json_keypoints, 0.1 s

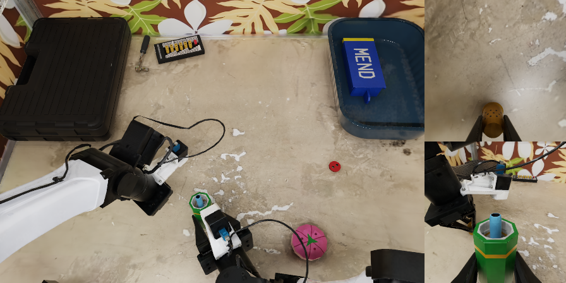R 186 64 84, 83 50 -25, 51 -86 -1, 39. L 251 174 26, 19 -17 -97, -65 -76 0, 23. Camera 18 24 703, 47 5 -88, 3 -100 -4
{"right": {"points": [86.4, 4.8, 113.6, 171.3, 89.5, 84.0, 201.2, 38.9, 83.5]}, "left": {"points": [228.2, 193.9, 142.4, 237.4, 157.4, 26.5, 265.1, 189.7, 26.4]}}

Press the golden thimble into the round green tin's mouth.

{"right": {"points": [86.3, 4.7, 113.7, 174.1, 84.6, 84.0, 198.4, 43.5, 83.6]}, "left": {"points": [228.1, 193.8, 156.3, 240.8, 160.9, 40.5, 262.1, 185.7, 40.4]}}
